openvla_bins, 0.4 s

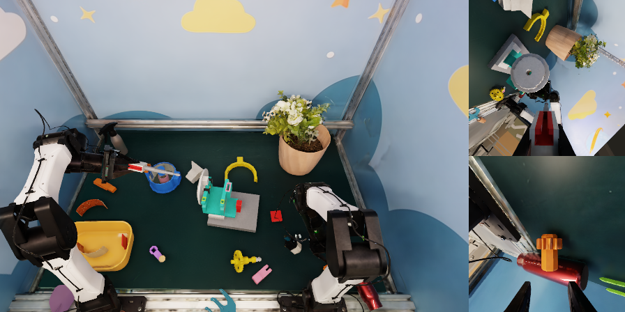R 303 320 801, 42 86 29, 24 -42 87, 41. L -315 31 787, 88 8 47, 22 -95 -24, 22. Camera 898, 0 -63 -77

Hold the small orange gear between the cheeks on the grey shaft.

128 128 128 128 128 128 107 130 144 165 72 125 123 0
